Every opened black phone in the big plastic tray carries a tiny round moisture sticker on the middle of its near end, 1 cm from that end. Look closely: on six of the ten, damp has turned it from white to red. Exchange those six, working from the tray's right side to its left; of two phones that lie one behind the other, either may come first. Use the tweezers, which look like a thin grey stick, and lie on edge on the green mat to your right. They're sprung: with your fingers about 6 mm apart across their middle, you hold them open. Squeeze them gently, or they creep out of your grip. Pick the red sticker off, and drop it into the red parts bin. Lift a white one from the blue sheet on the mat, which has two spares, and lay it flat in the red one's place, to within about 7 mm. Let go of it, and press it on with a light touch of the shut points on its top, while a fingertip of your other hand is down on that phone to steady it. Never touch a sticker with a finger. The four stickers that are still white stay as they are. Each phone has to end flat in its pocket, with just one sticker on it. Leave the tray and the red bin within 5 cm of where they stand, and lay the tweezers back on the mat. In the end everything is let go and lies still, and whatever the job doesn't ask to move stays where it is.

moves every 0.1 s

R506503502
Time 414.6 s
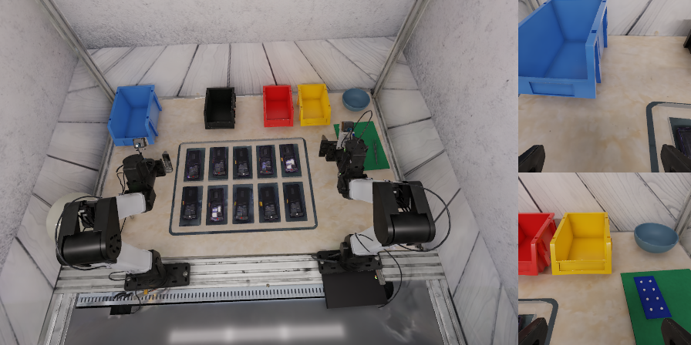C563 R565700387499533594600501501093 L401706376484543589599505515092

R521510506499503500500
R543520510498505500500
R565527513498507500500
R579528512500507500500
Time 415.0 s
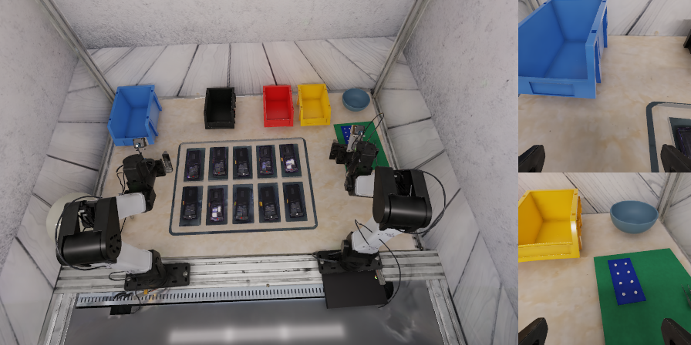C563 R581711388508542591600501491093 L401706376484543589599505515092

R581525508503506499500
R575522501505504499500
R560517497506501498500
R539506499507498498500
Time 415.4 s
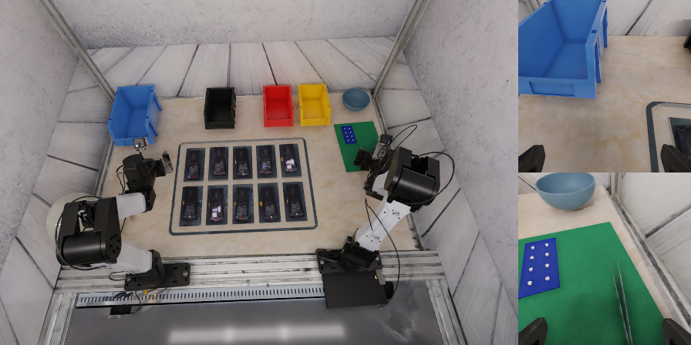C563 R607724385518545588598503479093 L401706376484543589599505515092

R516495505508496497500
R503488509507495497500
R498488510506495497500
R498491508504496498500
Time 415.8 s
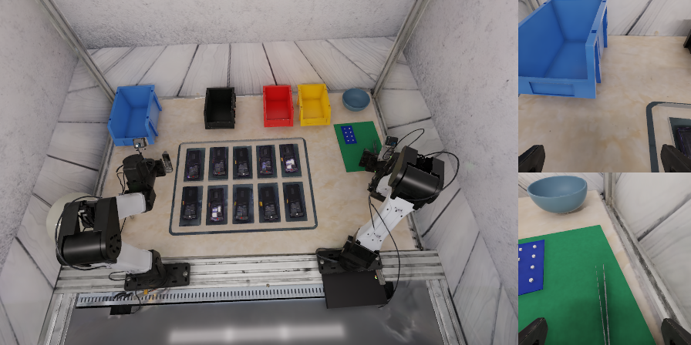C563 R610723385517542589598502481093 L401706376484543589599505515092

R499492507504497498500
R500494506503498499500
R500495505503498499500
R500498503
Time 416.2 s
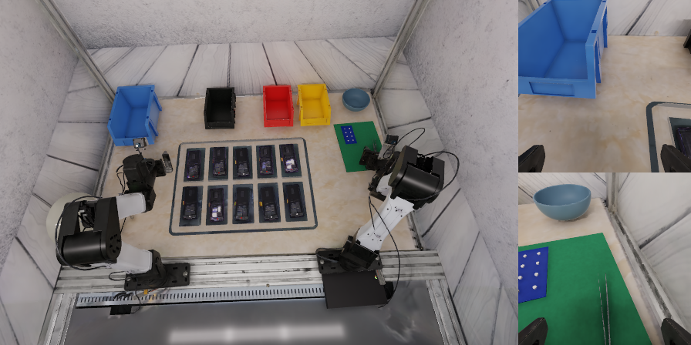C563 R610722387515539591598502483093 L401706376484543589599505515092

hold
hold
hold
hold
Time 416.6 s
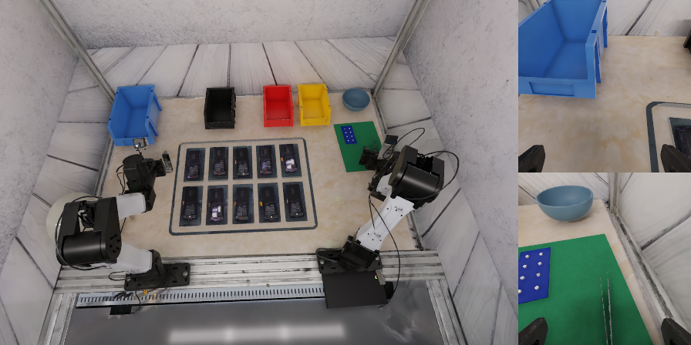C563 R610722387514538591599502484093 L401706376484543589599505515092

R502505498499497500460
R503510497499495500460
R503513497499493500460
R503510496500494500464
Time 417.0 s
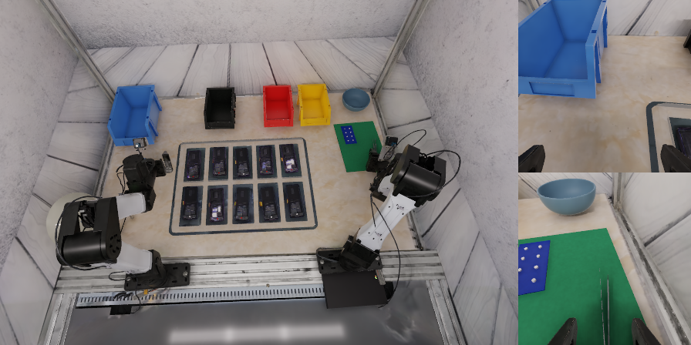C563 R611725386510539591599502488037 L401706376484543589599505515092

R500507498501496500473
R499504500501497500490
R499506500
R500507500
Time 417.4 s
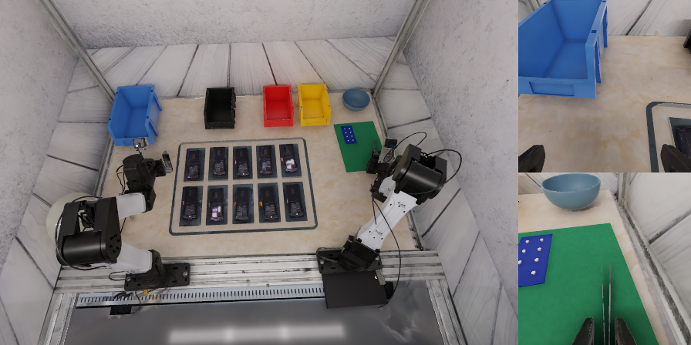C563 R610727386507539592600502491019 L401706376484543589599505515092

R501508499
R501505499
R502501499
R501501498
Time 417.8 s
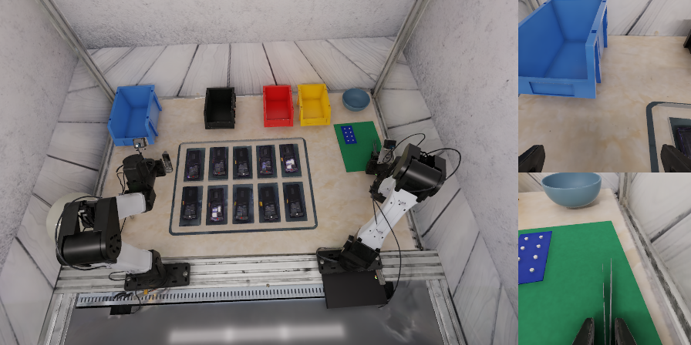C563 R610728387507538592600502491019 L401706376484543589599505515092

R501502498
R501501498
R501502498
R501502498
R501502498
R500501499
R500501499
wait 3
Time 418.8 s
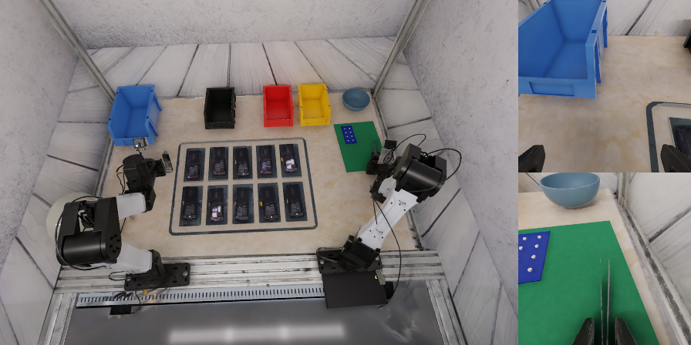C563 R611728386507538592600502491019 L401706376484543589599505515092

R500501500500500500490
R500500500500500500490
R500500500500500500492
hold
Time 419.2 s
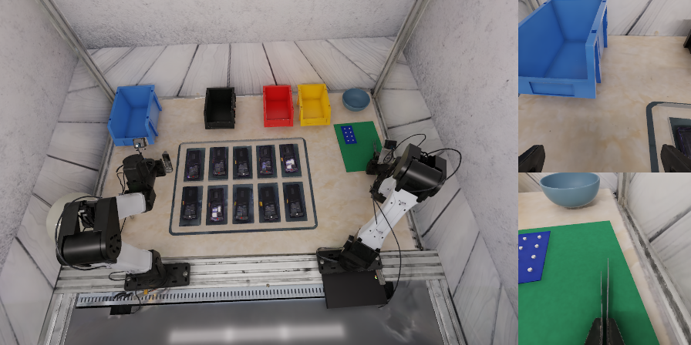C563 R611728386507538592600502491005 L401706376484543589599505515092

hold
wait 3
R500500500500500500496
hold
R500500500500500500505
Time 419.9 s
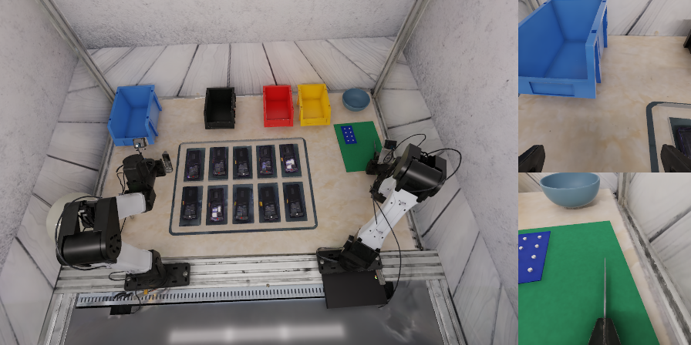C563 R611728386507538592600502491001 L401706376484543589599505515092

R500500500500500500505
hold
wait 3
R500500500500500500506
R500500500500500500506
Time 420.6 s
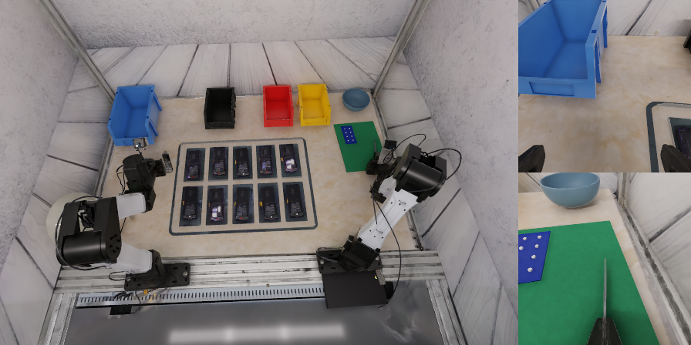C563 R611728386507538592600502491004 L401706376484543589599505515092

hold
hold
R502494503502500499500
R504489506503500498500
R506481510505500496500
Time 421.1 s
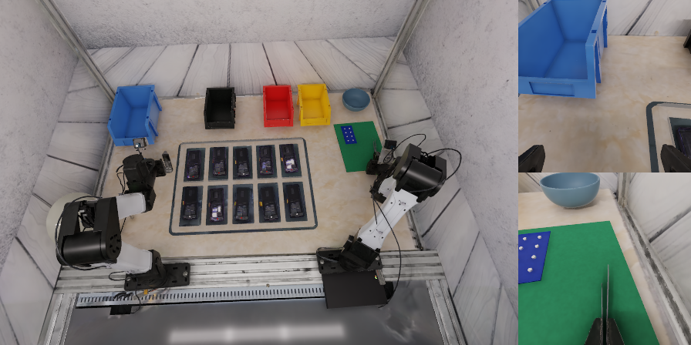C563 R611728387507538592600502491005 L401706376484543589599505515092

R509472514508500495500
R506464519509499494500
R501458523511497493500
R490450529512494492500
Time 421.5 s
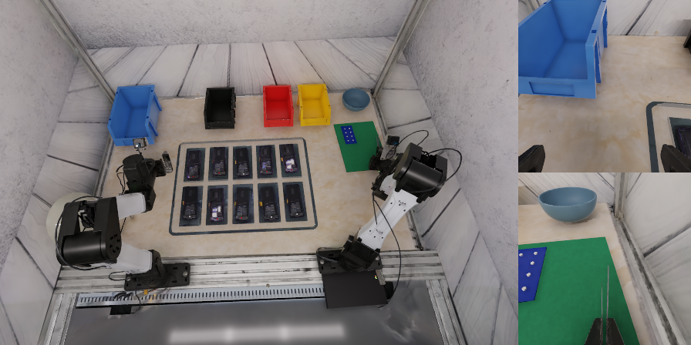C563 R613724390508534594600499491005 L401706376484543589599505515092

R481445533514492491500
R481455526511493493500
R488468516508496496500
R496477508505498497500
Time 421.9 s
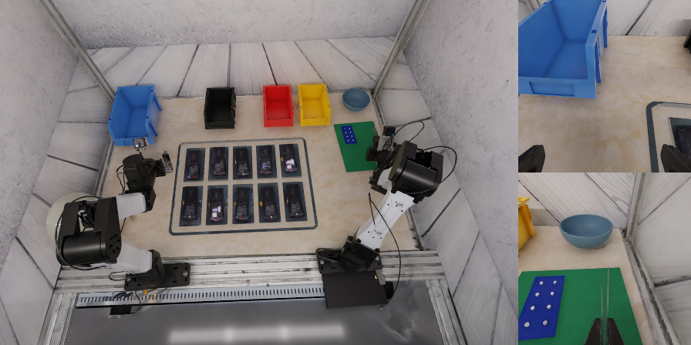C563 R608716396504526596600495498005 L401706376484543589599505515092

R499480506505499497500
R500480505505499497500
R500480505505499497500
R500481505504499498500
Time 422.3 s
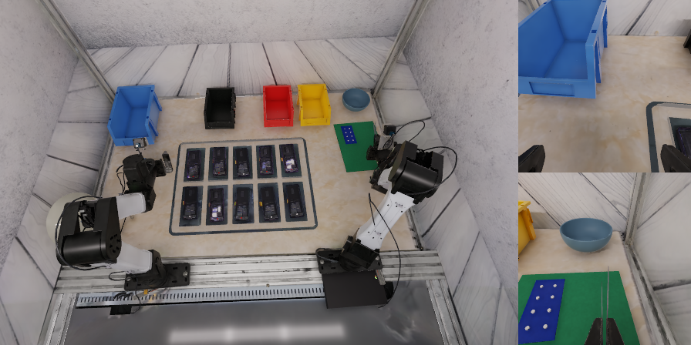C563 R608713397504524597600494498005 L401706376484543589599505515092

R499486504503500498500
R499494503
R498502501
R499504500
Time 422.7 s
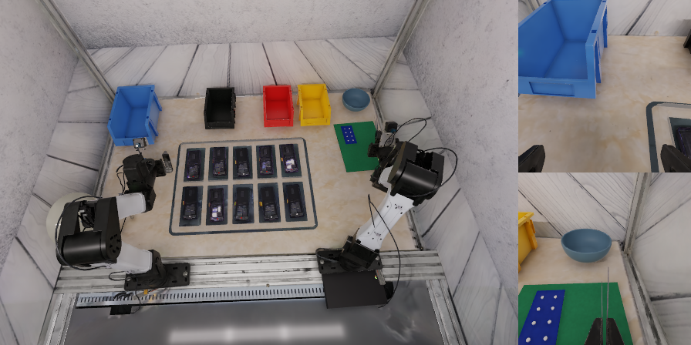C563 R608710398503521598600492498005 L401706376484543589599505515092

R500504500
R500503499
R500503499
R501503499
R501503499
R501503499
R500503499
R500503499
R500501499 L515498502500502500460
R500499499 L530496503499504500460
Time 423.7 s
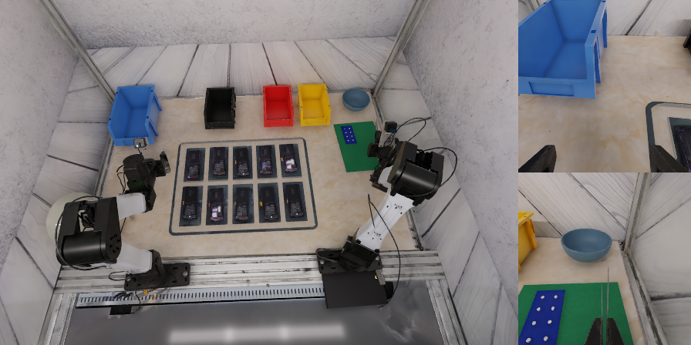C563 R608710398503522598600493498005 L403707376485543589599505514064

L530495503499503500460
R493489496 L532494505498507501460
R487478493500499500500 L532490507499510501460
R485475492 L529487509500511501475
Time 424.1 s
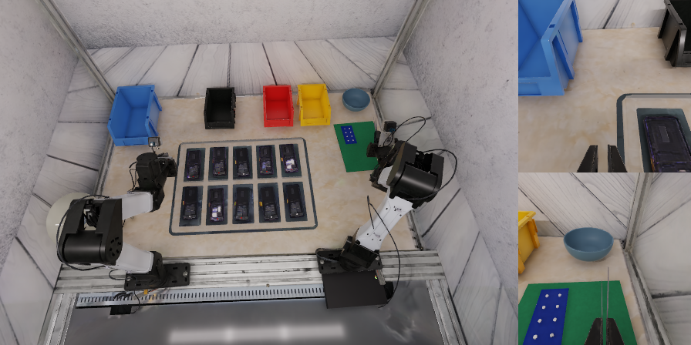C563 R606707397503523597600493498005 L414708377493547588600505505004

R477479487497497499500 L535488508499514501493
R470491481492496500500 L538490507498516502500
R466500477488495501500 L539490507498517502500
R464503476487494501500 L541491507498518502500
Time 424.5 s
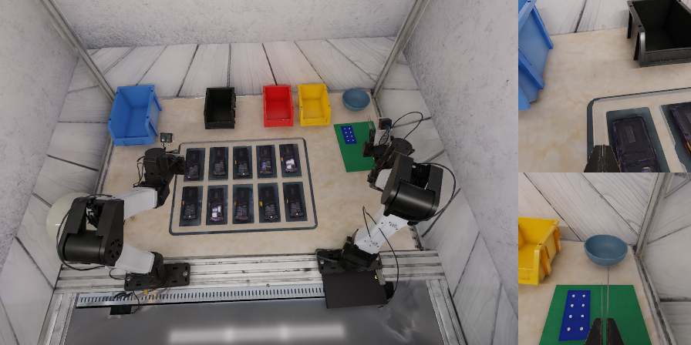C563 R597700392499526597600491503005 L425706379505549587599506491000

R464506475486494500500 L542494507497519502500
R465511475485495500500 L541496506497518502500
R463513474485494500500 L543499506496519503500
R463513474484494500500 L543501505495519503500
